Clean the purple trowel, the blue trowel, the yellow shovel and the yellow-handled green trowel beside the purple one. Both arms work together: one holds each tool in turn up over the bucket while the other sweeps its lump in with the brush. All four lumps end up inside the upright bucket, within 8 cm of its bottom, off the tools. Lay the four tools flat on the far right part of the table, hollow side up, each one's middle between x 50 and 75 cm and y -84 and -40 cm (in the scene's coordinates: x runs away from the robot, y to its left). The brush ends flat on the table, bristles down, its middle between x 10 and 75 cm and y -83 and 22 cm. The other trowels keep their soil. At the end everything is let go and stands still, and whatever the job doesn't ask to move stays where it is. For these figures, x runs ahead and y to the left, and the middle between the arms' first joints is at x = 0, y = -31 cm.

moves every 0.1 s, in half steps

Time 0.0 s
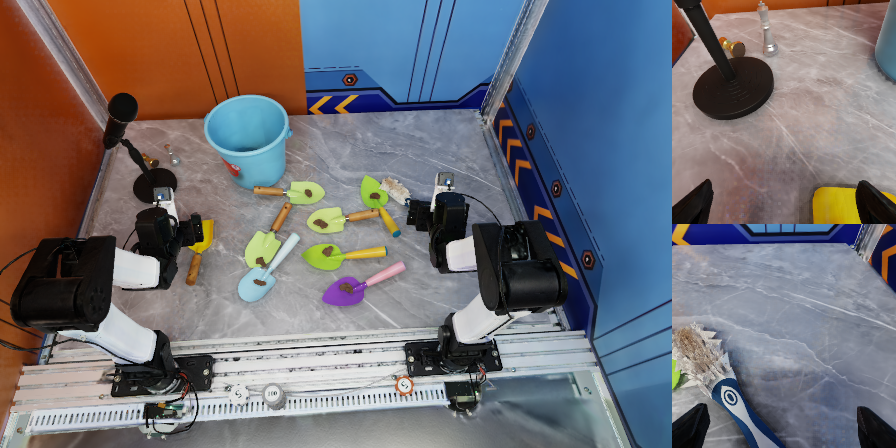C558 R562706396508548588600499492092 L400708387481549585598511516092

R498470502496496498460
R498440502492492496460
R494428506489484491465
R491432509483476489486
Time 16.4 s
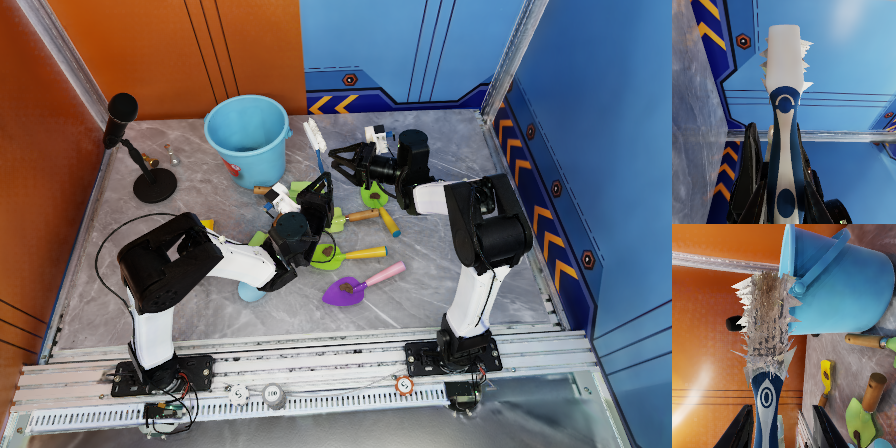C558 R498672403407510534512599505035 L494668389530492595493400493022

R530484476500494498500 L442444498504502538490
R526490470498494498500 L438466496499504550490
R520498471496494498500 L452496495495504546490
R504504464494498494500 L444494497497506548490
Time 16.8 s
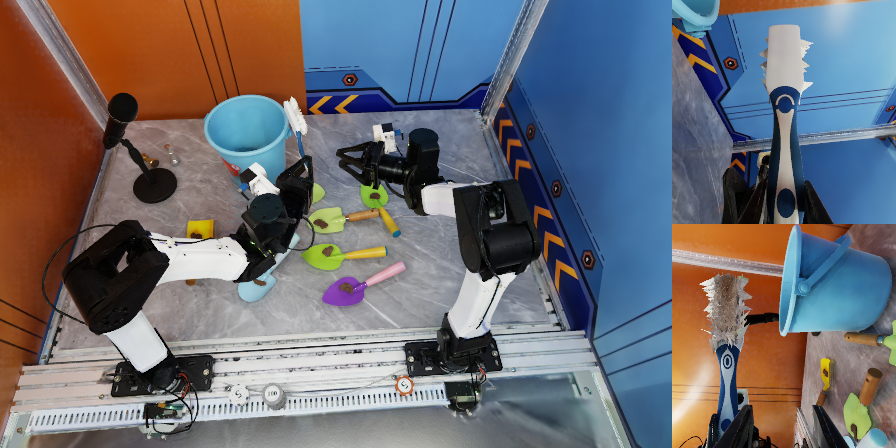C558 R502671401406510534513599507035 L485658389530494595509401491022

R485510457495500488500 L438500494497508554490
R484510461495502490500 L448510493495506546490
R462512458497504484500 L446504493497504544490
R449522457495510480500 L449510489495506546490
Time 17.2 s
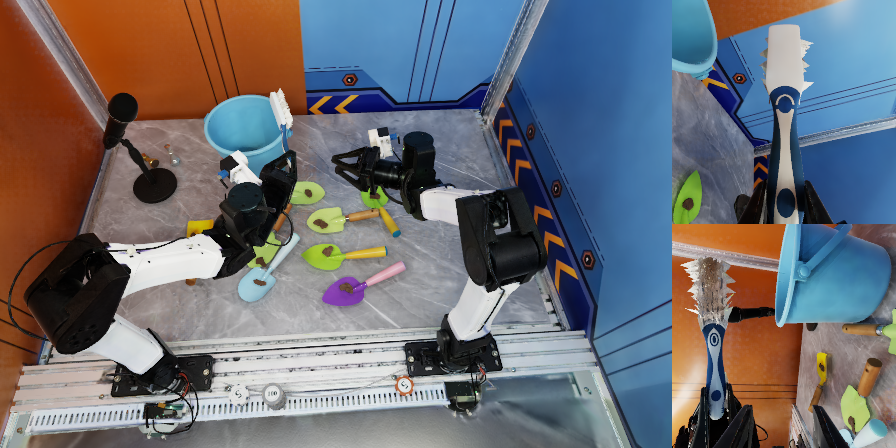C558 R498671396407515534518598507035 L476655390532500595528404491022

R445528455493512478500 L447518489495508546490
R443530452495514476500 L434514492497504544490
R446532461496518474500 L440516490497506542490
R442536460496520472500 L441522488495508544490
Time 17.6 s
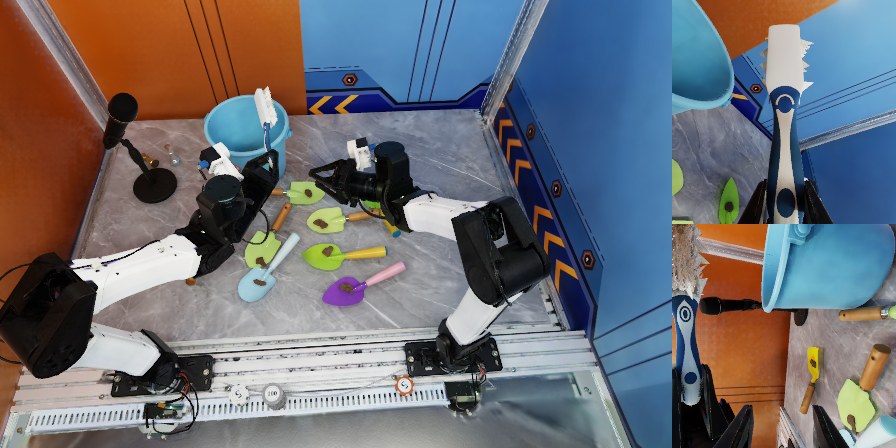C558 R485674388410525537529596506035 L466655390532507594545411491022

R462530472495518476500 L457522487496506534490
R466530474497520476500 L457522487496506534490
R462526472500520474500 L453524487498508536490
R448524465500520472500 L437526488498506540490
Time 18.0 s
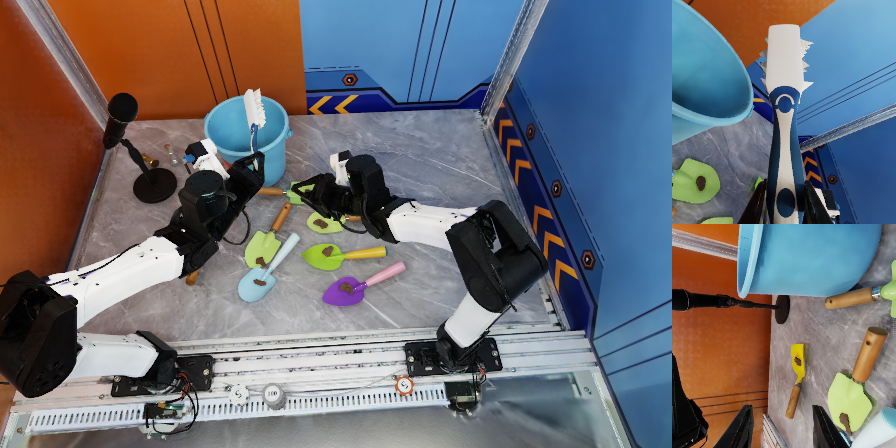C558 R476680382416536541541591503035 L458656389532513594558419492022

R460510472501516478500 L451518487498504532490
R463504482503518478500 L457518485498506532490
R461512482503522476500 L455522487498508534490
R448520471502522472500 L436522490498506538490
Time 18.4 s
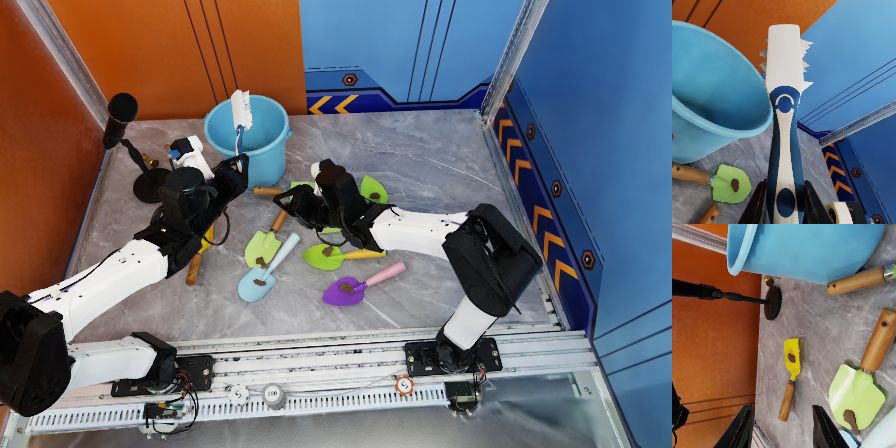C558 R467680376422543545550586505035 L450657389531518593569428491022

R458524473499518476500 L453518489500506530490
R465536480498520474500 L459518485498508532490
R467540480498524472500 L457520485498508534490
R452538471500524470500 L441520488498506538490
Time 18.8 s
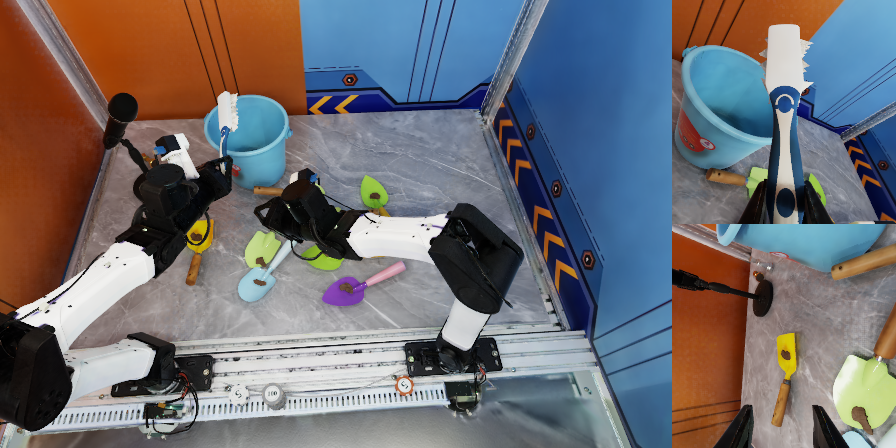C558 R458683370429550550560580504035 L441658389528523593579439491022

R464530472497518476500 L455514489500506530490
R469532476500520474500 L459510489500508530490
R471538478500524472500 L459506489500510532490
R456540471502524468500 L444500493502508536490
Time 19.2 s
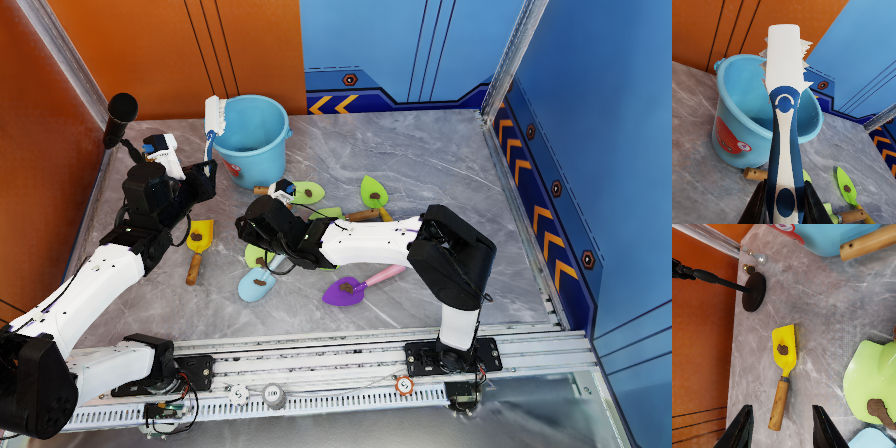C558 R448686364437556554568573503035 L432660388525529592587451492022

R468538470500518474500 L460492494504508528490
R474538470502520472500 L464480496504508528490
R476540474502522470500 L462470496506510530490
R460540470504522468500 L448464499508508537490
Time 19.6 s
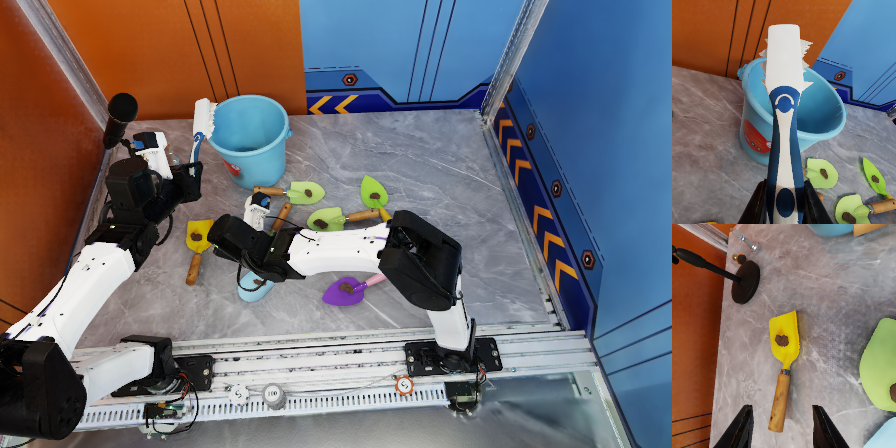C558 R438689359446560558575566501035 L425660388522534591593464491022

R474538470502518474500 L460470498508508529490
R482544469504518472500 L464470498506508530490
R482546473504520470500 L462468500504510532490
R468544472506520470500 L454460501504508534490
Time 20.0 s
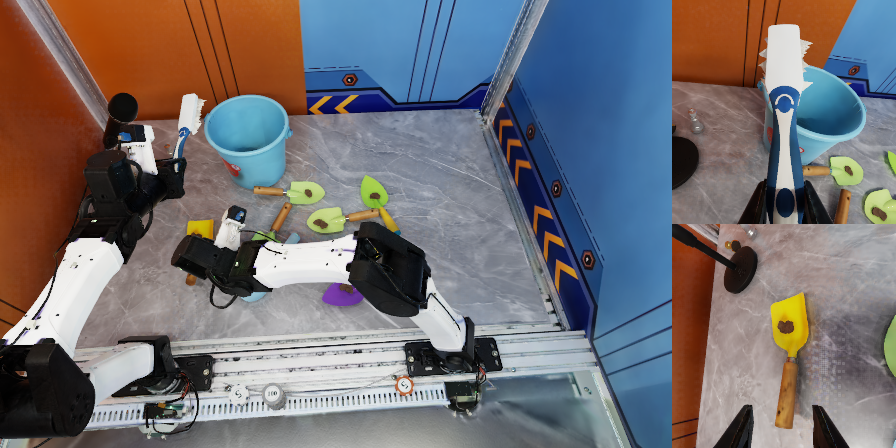C558 R428693353454564562581559499035 L417656388519536591597478489022

R480542473506516472500 L464464502504508528490
R494542472506516472500 L484486501501508518490
R503538482506516472500 L500502500499506510490
R499532488505516476500 L502506500500504506490
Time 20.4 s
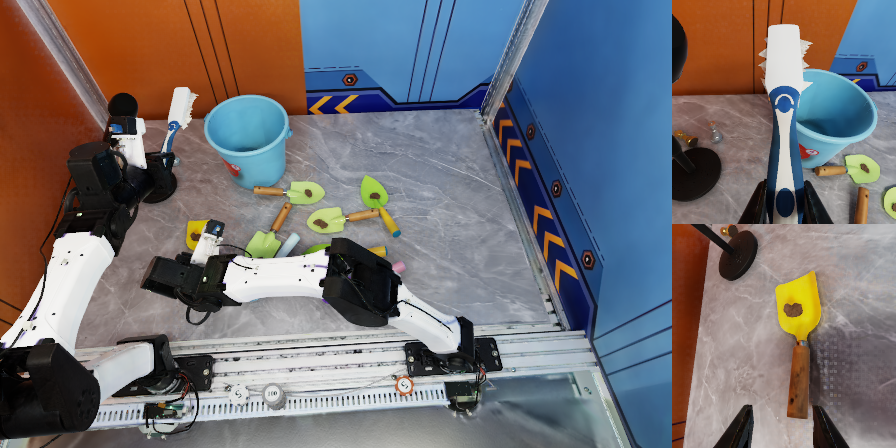C558 R421696348460565564585553498035 L414653389518537591598487486022

R507532490505514478500
R513532489503512478500
R515530489503510480500
R512526493505510482500
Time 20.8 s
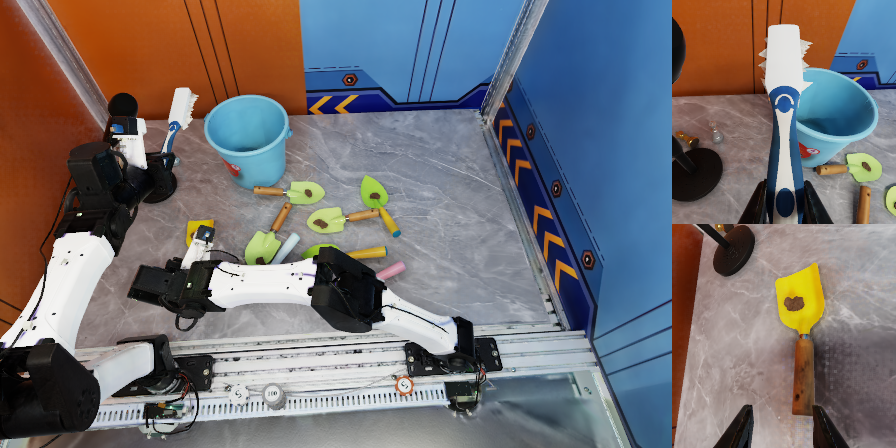C558 R418698346465566566587549497035 L414654388518537591598488486022

R512526493505510482500
R510526493505510482500
R511526491505508482500
R518524493503508484500
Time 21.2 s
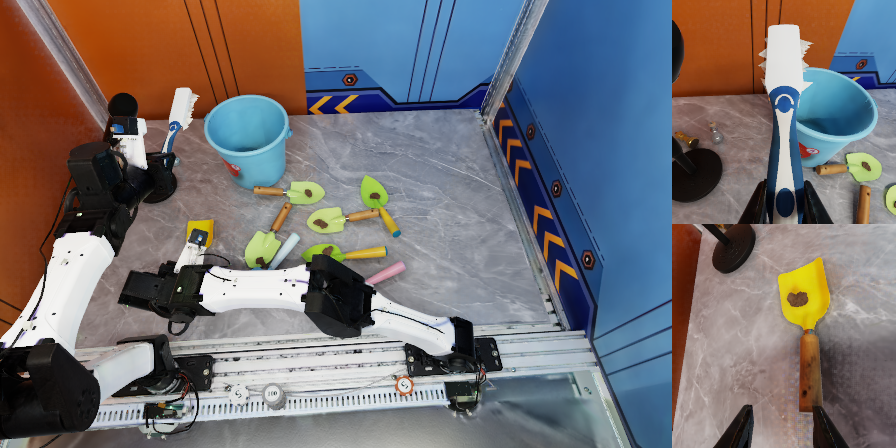C558 R415699345467567567588547496035 L414654388518537591598488485022

R524522495503508484500
R526518500503508486500
R522516501505508488500
R522518501505506488500
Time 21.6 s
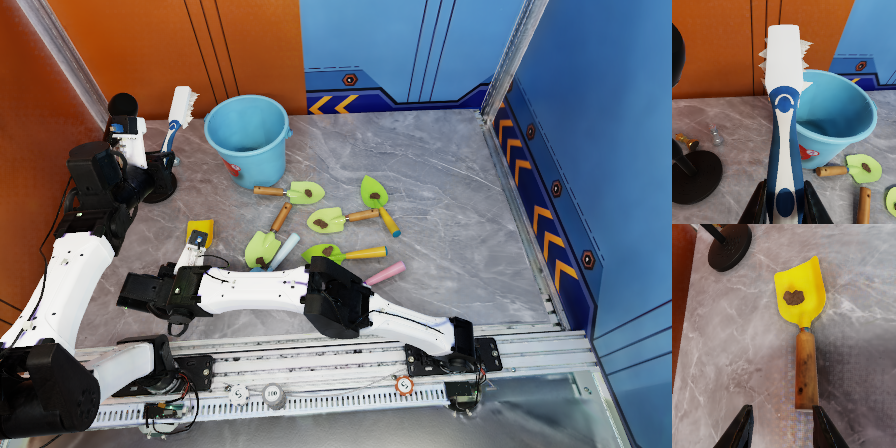C558 R416700345469567567589546495035 L414653389518536591598488485022

R520518501505506490500
R518516499503504490500
R514514499502504494500
R510510501
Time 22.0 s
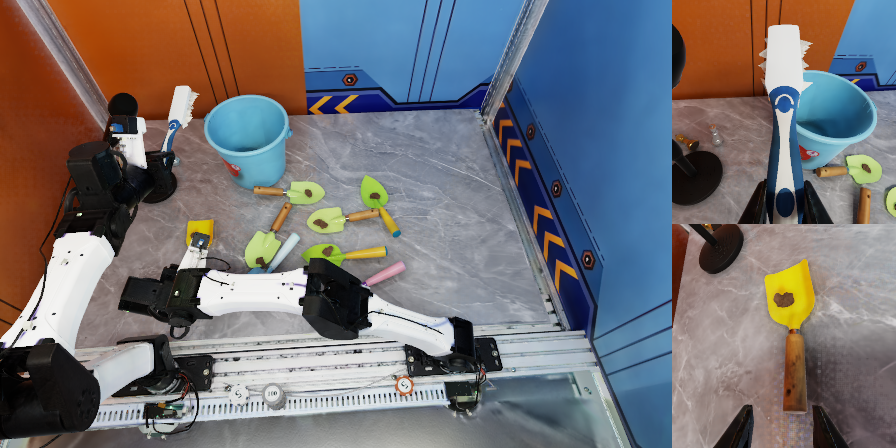C558 R418701345472567569590543494035 L414653389518536592598488485022

R504506500
R504506500
R502506500
R502506500
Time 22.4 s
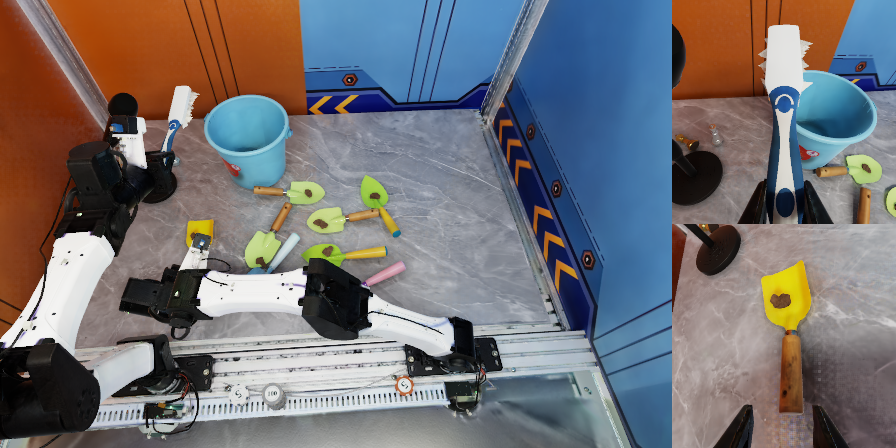C558 R419702345474567569590542494035 L414653389518536592598488485022

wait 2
R496496500
R496494500
R496496500
R489520509
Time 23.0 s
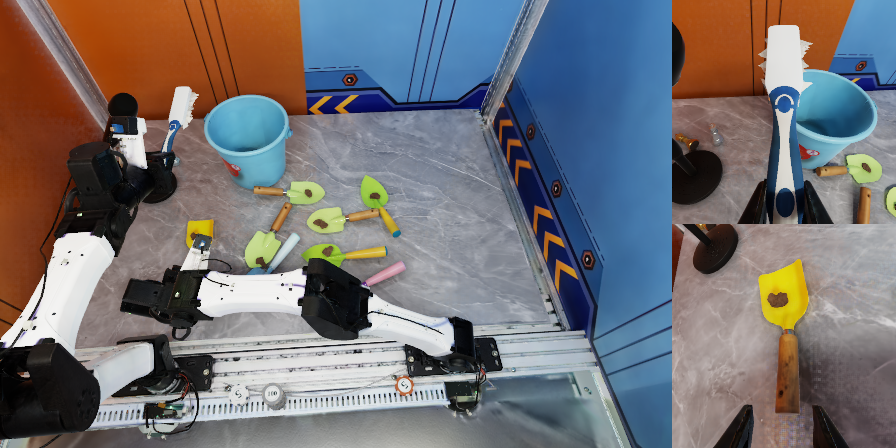C558 R419702345474567569591542494035 L414653389518536591598488485022

R485540515498500504500
R483554519
R487560519498498502500
R489554523
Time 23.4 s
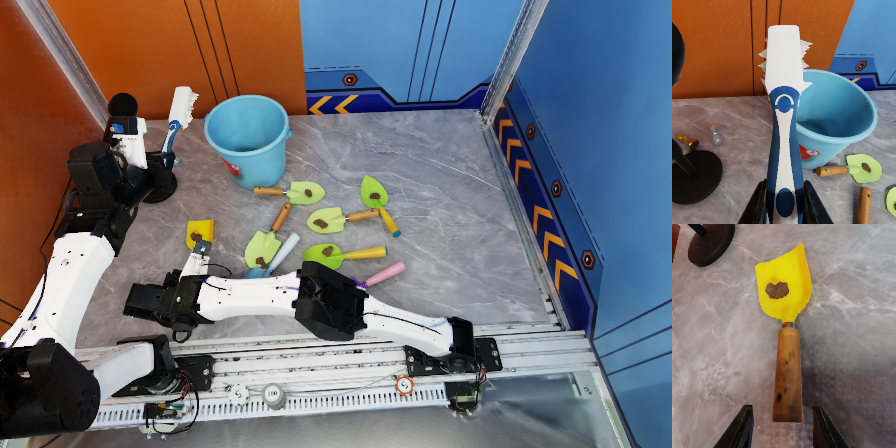C558 R417709345473567570590543494035 L414653389518536591598488485022

R490540525
R487528523
R489520517
R491520513
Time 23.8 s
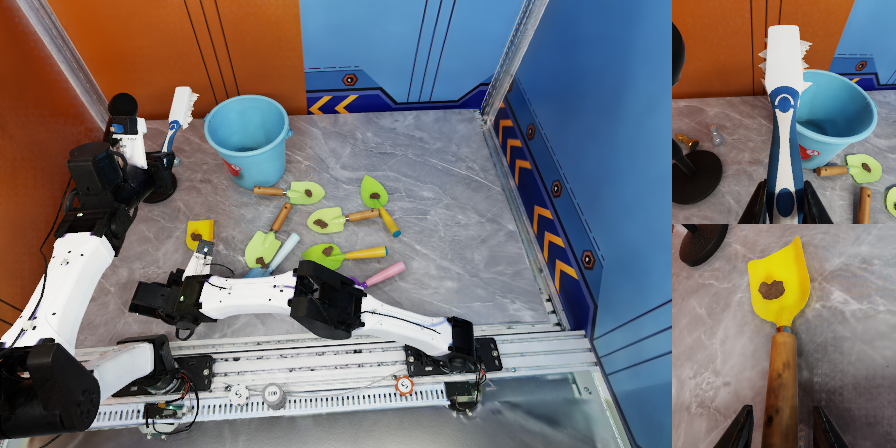C558 R416713348473566570590544494035 L414653389518536591598488485022

R491520513
R491518515
R491518519
R489516519
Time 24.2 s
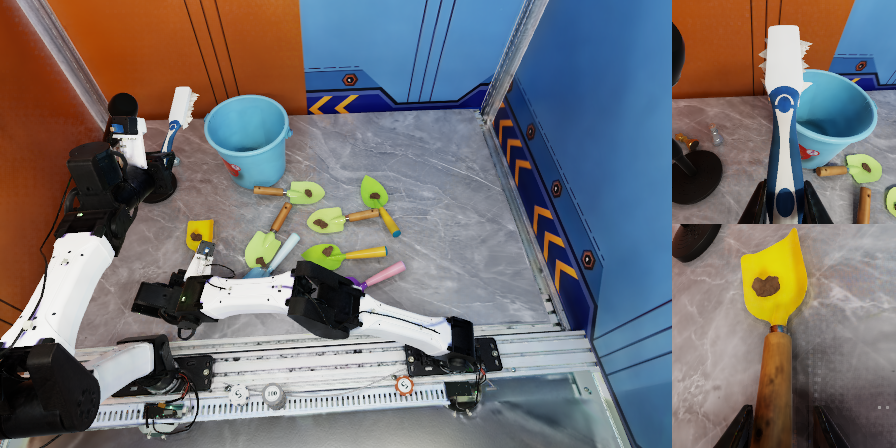C558 R416716349473566570590543494035 L414653389518536591598488485022

R489508515
R487502511
R490496507496496504500
R490496507
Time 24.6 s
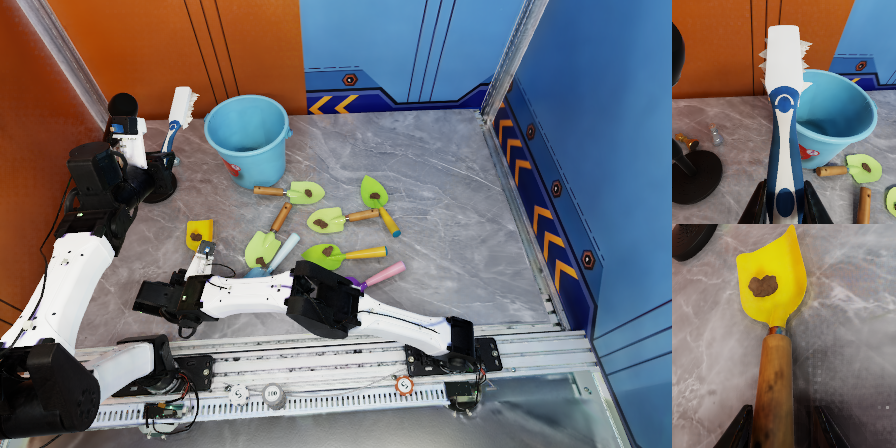C558 R416717350473566570590543494035 L414653389518536591598488485022

R492496508
R494498508
R494496508
R494496504
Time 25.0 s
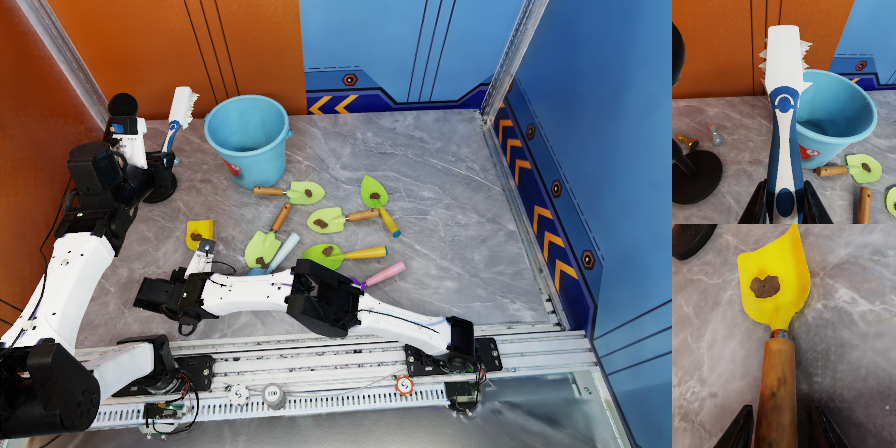C558 R415717351472567569590544494035 L414653389518536591598488485022

R496496500
hold
hold
hold
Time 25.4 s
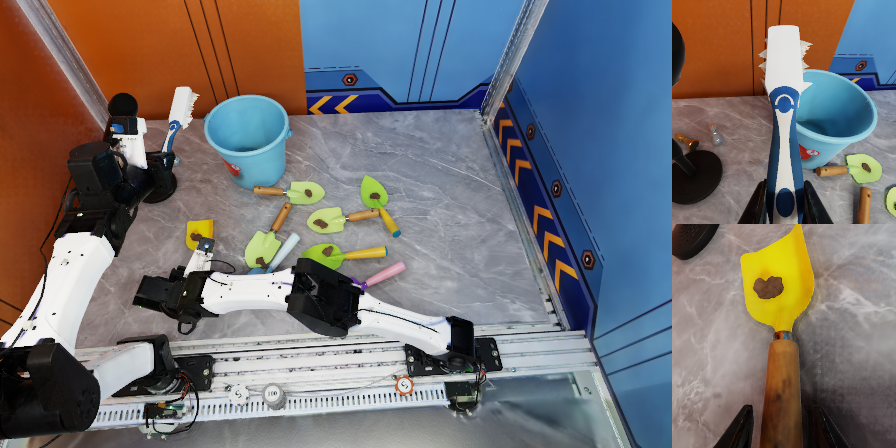C558 R415717351471567568590544494035 L414653389518536591598488485022

R500500498502500500464
R500500498502500500464
R500500498502500500480
R500500498502500498479
R500500500502500498479
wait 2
R504470498
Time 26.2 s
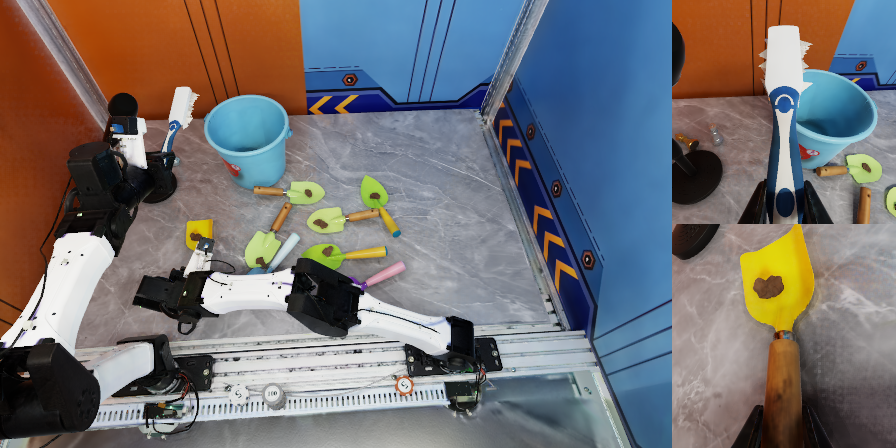C558 R415717351471567568590544494021 L414653389518536591598488485022

R506440496502500502490
R506438496
R518414499504496500490
R532388500506492498490
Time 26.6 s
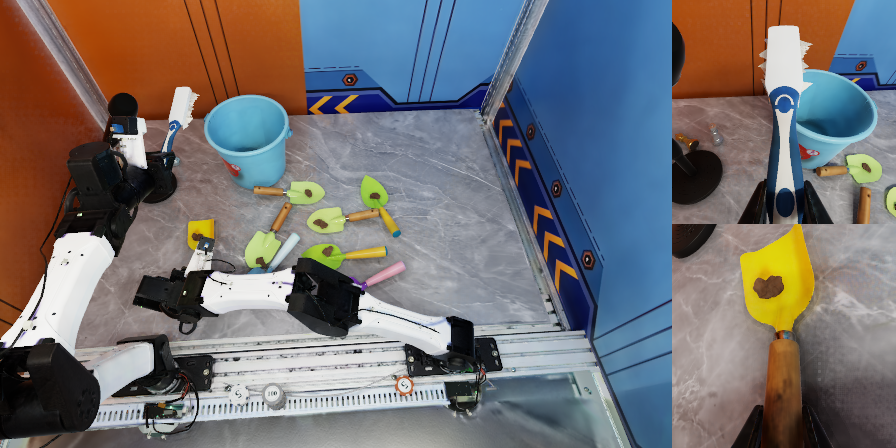C558 R417716351473568568591540495021 L414653389518536591598488485022

R534382502506490498490
R538370508508486498490
R543374511510484497490
R553388515510482493490
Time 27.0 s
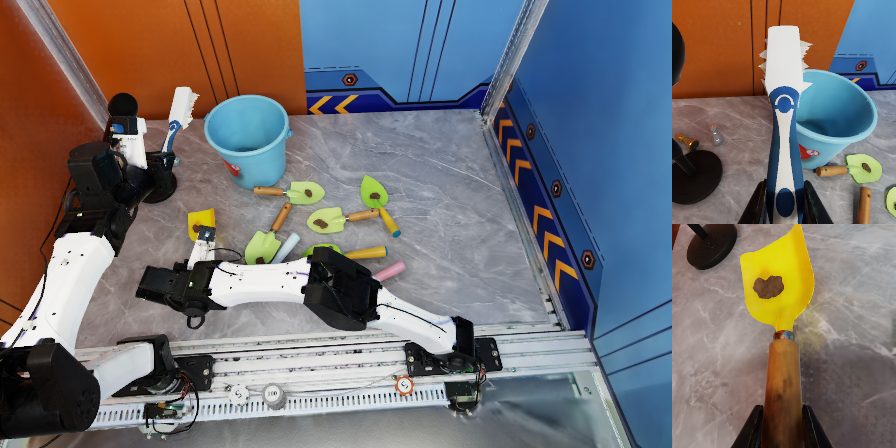C558 R423704350472568568594535503021 L414653389518536591598488485022

R557392525513480491490
R554390533515478491490
R556388535515476491490
R535408524510480497490
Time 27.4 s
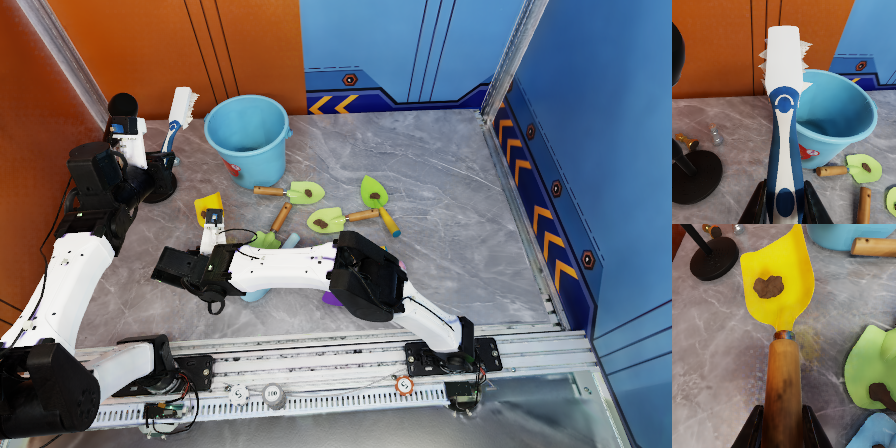C558 R433693355473567569596524514021 L414653389518536591598488485022

R534408526510478497490
R536410528512476493490
R548410533513474489490
R551398545517472489490
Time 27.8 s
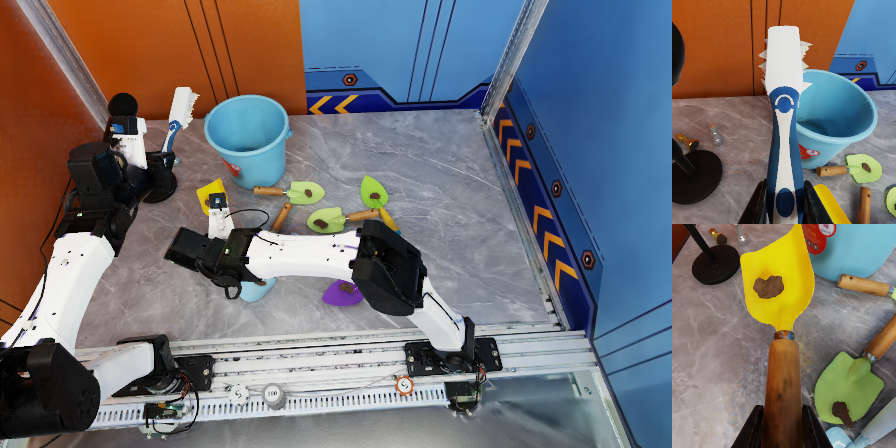C558 R439686359471566570596514526021 L414653389518536591598488485022

R549392549519470491490
R545400547519470491490
R541406549519470489490 L501506514502504498490
R541412551519468489490 L500514528504506496490
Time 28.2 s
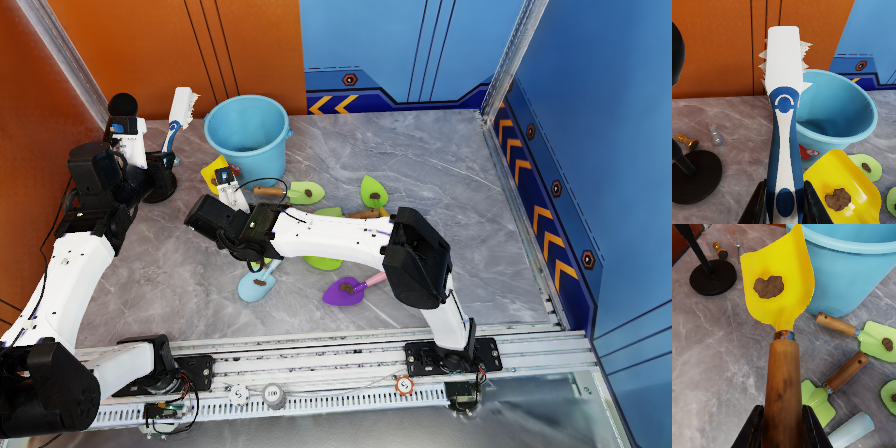C558 R447676368469564571593502538021 L413654389518536591598488485022

R537420548519468489490 L502516534506508494490
R541422553519468489490 L504516540508510494490
R537418556521468491490 L507504543514512495490
R533422552520468493490 L507496543516512495490
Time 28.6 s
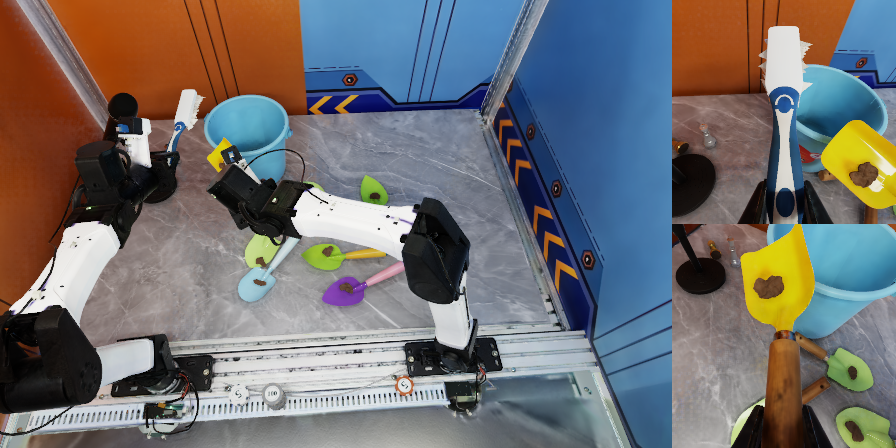C558 R455671378468563571586489549021 L413660395522536591597485482022

R535422556522468493490 L507498543516514495490
R535422558525466491490 L507498543516514495490
R533424556524468493490 L508498541516512495490
R532424560526468494490 L508492527514510497490
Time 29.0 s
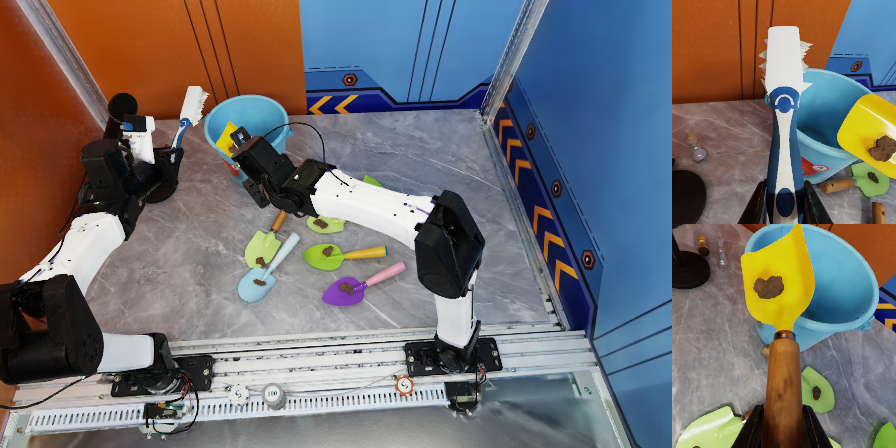C558 R462667389466561572578475558021 L413663401527533590596484477022

R532424560526466494490 L507484514512506497490
R530424560526466496490 L506480506510504499490
R532420562528466496490 L504484504508504498490
R530416562530466496490 L504488504506502498490
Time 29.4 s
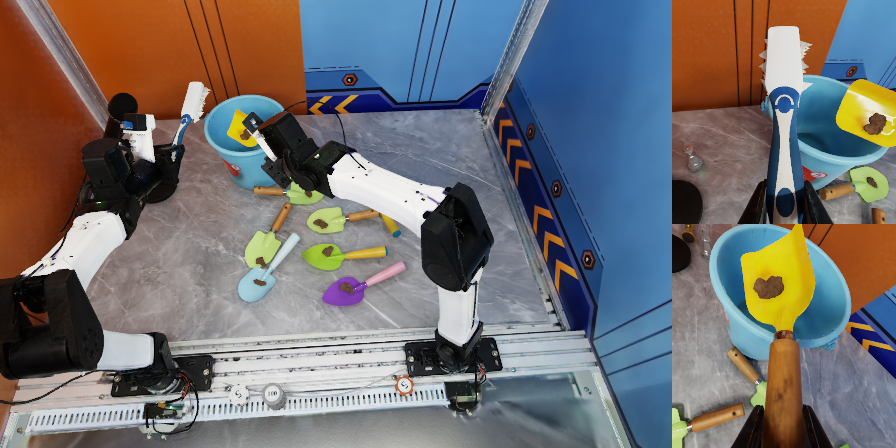C558 R469665400464560572567463564021 L414661402529529591595484475022

R528410562530466496490 L504490504
R528406564532466496490 L502494502
R526400568534466498490 L502498502
R524406570534466496490
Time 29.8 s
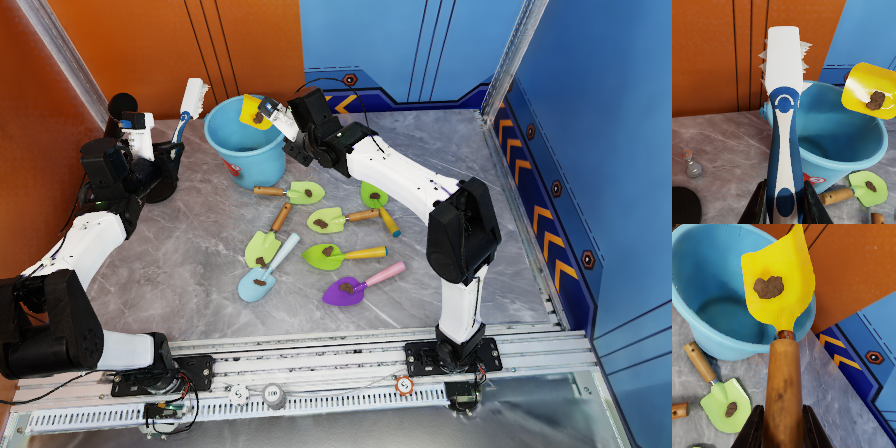C558 R478659412462556573556451567021 L414660402530527592595484474022

R507424547528472500490
R499438552526472498490
R496448560524472495490
R493450554522474497490
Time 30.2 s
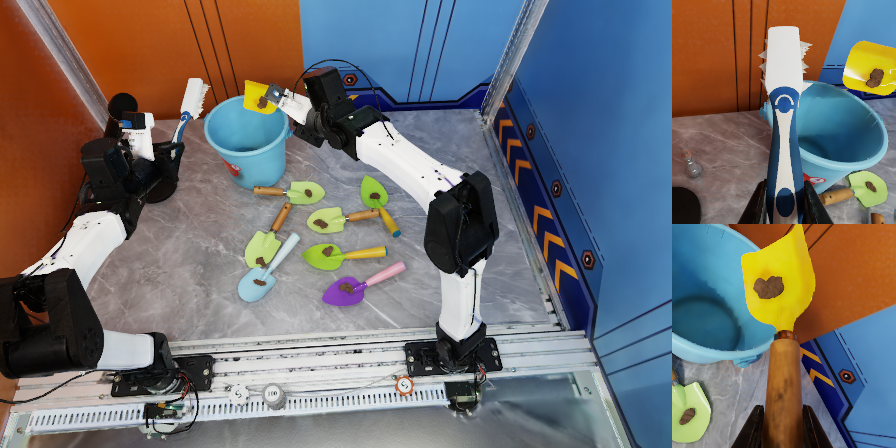C558 R481655422458552574545441567021 L414660402530527592595484474022

R489458555522478499490
R477464545520480499490
R468462534518482503490
R462470524514486507490
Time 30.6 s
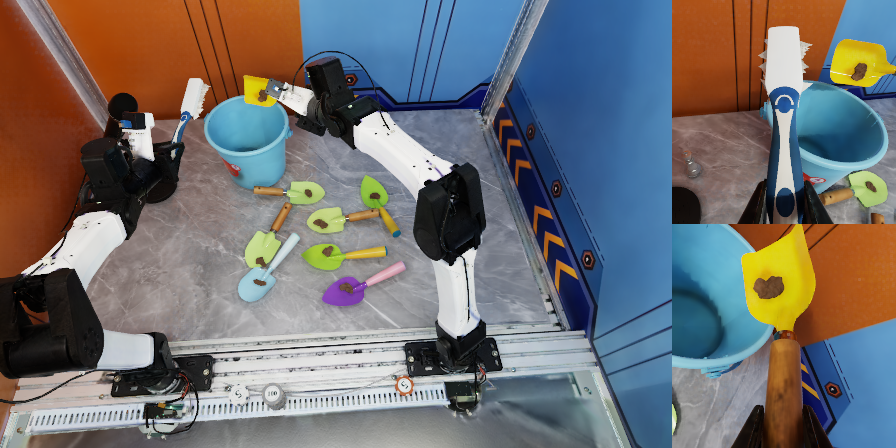C558 R480656429457551574537435567021 L414660402530527592595484474022

R465470514511490509490
R463468510509492513490
R465466508509492513490
R466464506509492513490
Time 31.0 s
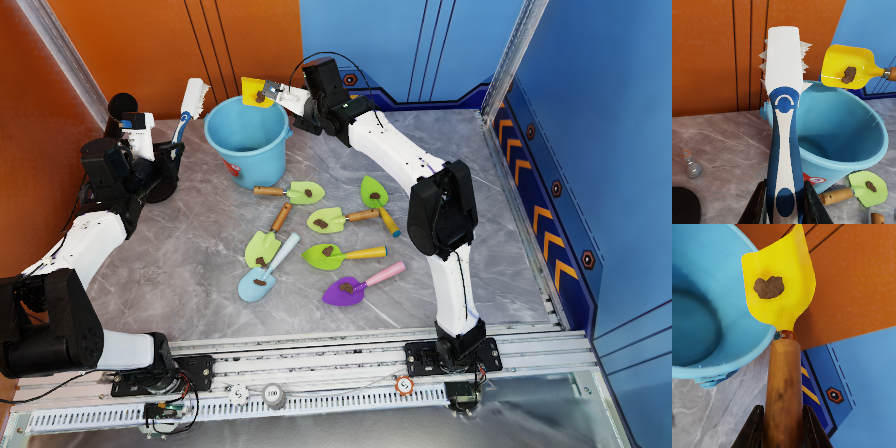C558 R478658431456552574536435567021 L414660402530527592595484474022

R464464504509492515490
R464464504509494515490
R464466504509494513490
R468462504509494515490
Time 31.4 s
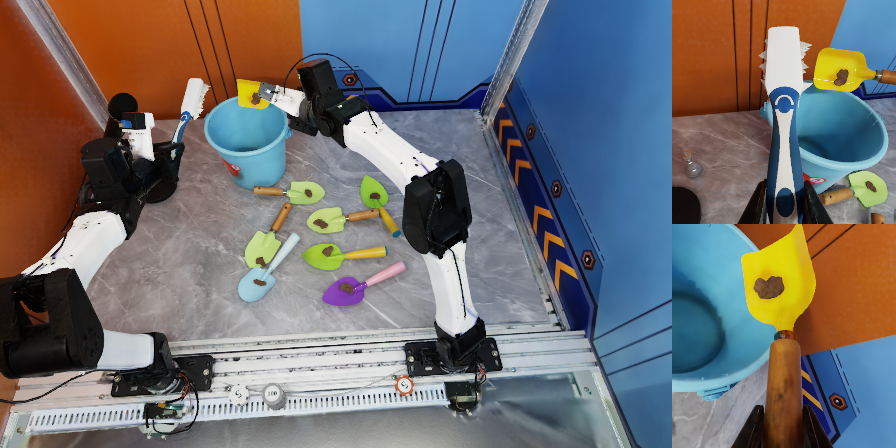C558 R475660432456552573535435567021 L414660402530527592595484474022

R474460502509496515490
R480456501509496515490
R482454501509496515490
R482454501509496515490
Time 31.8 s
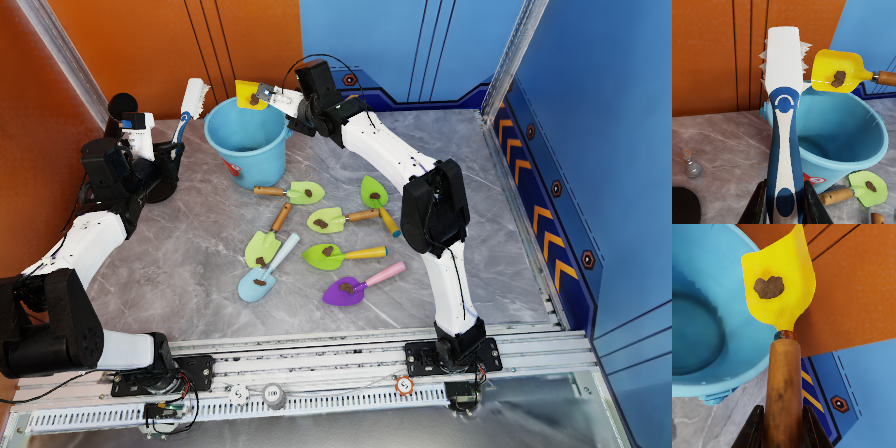C558 R474660432455552573535435567021 L414660402530527592595484474022

R482454501509496515490
R482458501509496513490
R486468499505496510490
R490480497504498508490
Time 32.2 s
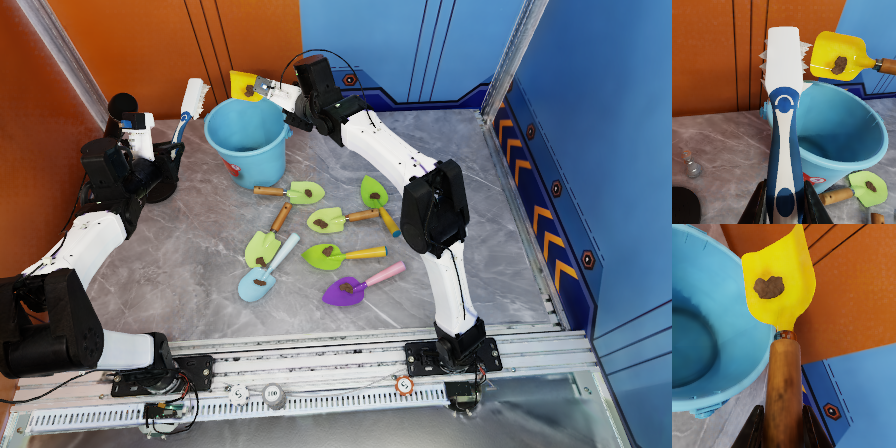C558 R472655433452547575537434565021 L414660402530527592595484474022

R496490498
R500498498
R502500496
R502502496
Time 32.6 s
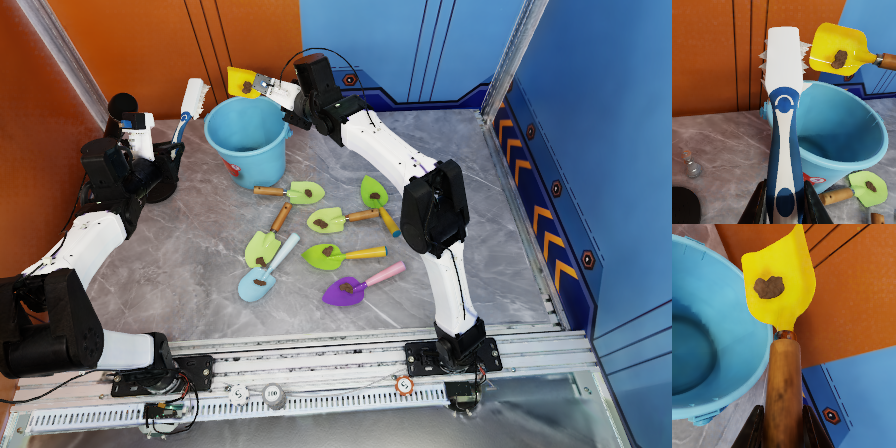C558 R472654433451545575538434565021 L414660402530527592595484474022

R504504496
R504504496
R502504496
R504500496
R502496498
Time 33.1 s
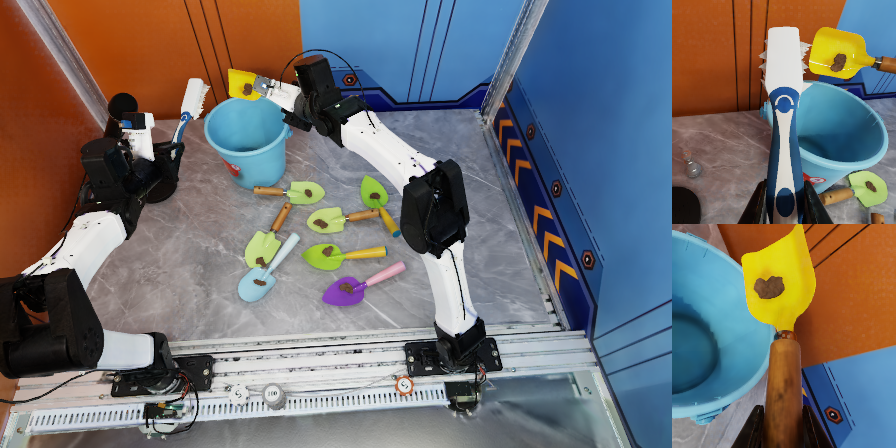C558 R472655433451546574538435565021 L414660402530527592595484474022

R502496498
R502494498
R502494498
R502494498 L527492510505506514490
R502494498 L557486519508512529490
R502494498 L551484519508512529490
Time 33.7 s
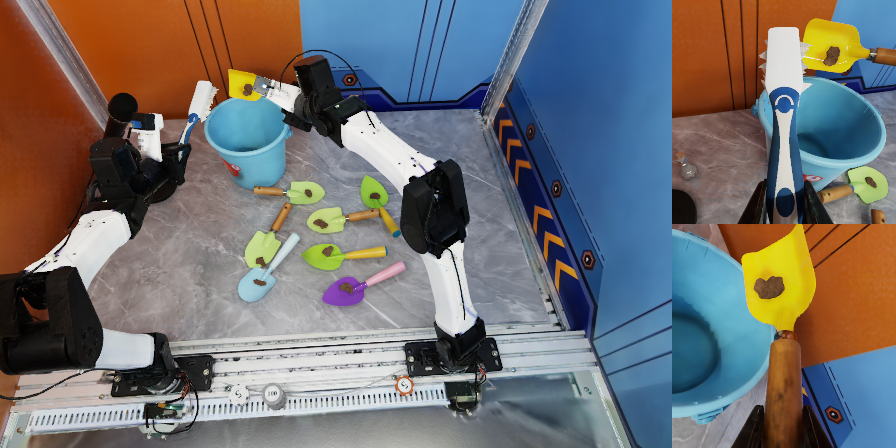C558 R472655433451546574538435565021 L419662403532529590595488470022

R502494498 L555470525514512535490
R502496498 L548458531520510539490
L544462537520508535490
L540472534516506527490
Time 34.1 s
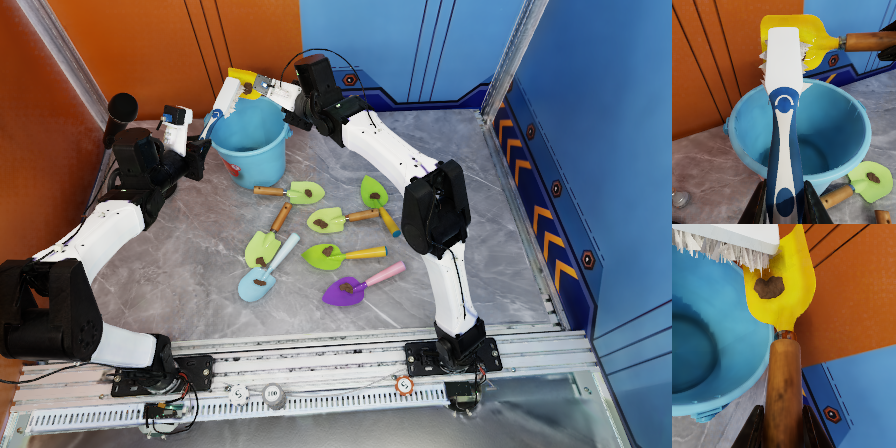C558 R472654432451545575538434565021 L429661406535531588592504462022

L518484531513500517490
L506488532511496511490
L502484530512496507490
R496500500 L498488530512496505490
